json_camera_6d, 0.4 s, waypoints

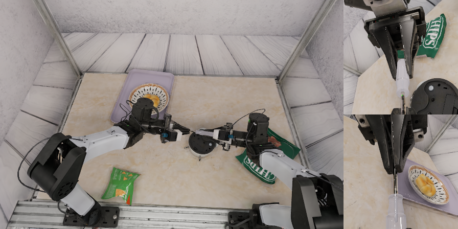R 135 73 782, -93 -13 36, 16 -98 7, 18. L 53 61 764, 97 15 19, -18 97 16, 4. Camera 867, 0 -55 -83
{"right": {"position": [0.135, 0.073, 0.782], "rotation": [-0.340, -0.125, -0.932, 0.163, -0.984, 0.072], "gripper": 0.018}, "left": {"position": [0.053, 0.061, 0.764], "rotation": [0.159, 0.189, -0.969, -0.183, 0.970, 0.160], "gripper": 0.004}}

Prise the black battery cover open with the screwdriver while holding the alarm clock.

{"right": {"position": [0.135, 0.073, 0.782], "rotation": [-0.340, -0.125, -0.932, 0.163, -0.984, 0.072], "gripper": 0.000}, "left": {"position": [0.054, 0.060, 0.765], "rotation": [0.159, 0.189, -0.969, -0.183, 0.970, 0.160], "gripper": 0.044}}
